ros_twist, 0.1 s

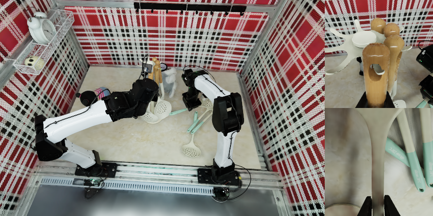R 347 -162 91, -3 1 -100, -88 -47 2, 14. L 293 42 352, 94 -12 -31, -14 -99 -4, 20. Camera -196 -35 885, 56 3 -83, 6 -100 1

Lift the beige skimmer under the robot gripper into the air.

right_twist: {linear: {x: -0.056, y: 0.041, z: 0.062}, angular: {x: 0.34, y: 0.07, z: 0.05}}
right_gripper: {position: 0.000}
left_twist: {linear: {x: 0.008, y: -0.025, z: 0.000}, angular: {x: -0.03, y: -0.08, z: 0.29}}
left_gripper: {position: 0.000}
